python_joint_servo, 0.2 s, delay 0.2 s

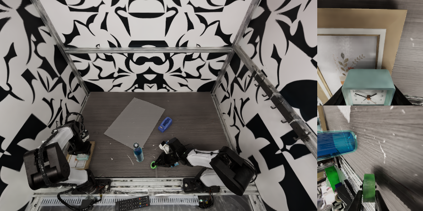R joints 41 76 16 5 -41 50, 113 -58 37, -11 78 -62, 4 -62 -78, 17. L joints 23 82 47 -59 -7 20, 171 395 54, -14 7 -99, 4 -100 -7, 59. Camera -129 -56 887, 63 -2 -77, -1 -100 1
right.servo_j([0.715, 1.330, 0.287, 0.088, -0.713, 0.878])
right.gripper.move(0.017)
left.servo_j([0.394, 1.432, 0.814, -1.021, -0.131, 0.346])
left.gripper.move(0.059)

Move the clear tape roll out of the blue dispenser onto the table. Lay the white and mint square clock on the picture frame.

right.servo_j([0.739, 1.364, 0.285, 0.143, -0.696, 0.900])
right.gripper.move(0.032)
left.servo_j([0.394, 1.437, 0.805, -1.008, -0.131, 0.346])
left.gripper.move(0.080)
